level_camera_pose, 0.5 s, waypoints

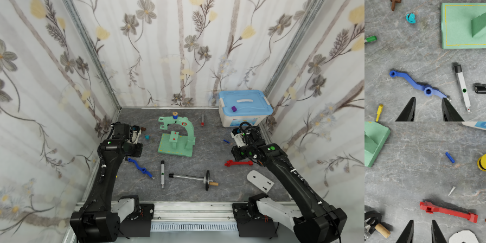R 280 713 376, -19 86 47, 95 3 32, 22. L -235 702 378, 12 90 43, 98 -4 -18, 33. Camera 897, 0 78 63, 100 0 0
R570678344481586547595503532022 L441676344512590543598496482033

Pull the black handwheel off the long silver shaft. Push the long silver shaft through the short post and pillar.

R558692333439569538557505582021 L458688339546585524568484428032
